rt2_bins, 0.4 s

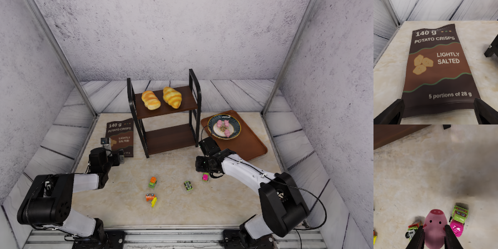R 294 -126 95, 35 28 -90, 4 -96 -28, 23. L 388 333 86, 87 11 -48, 11 -99 -4, 87. Camera -130 -59 886, 66 0 -75, -1 -100 -1

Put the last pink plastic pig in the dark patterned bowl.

0 158 107 132 125 126 106 205 128 128 128 128 128 128 0
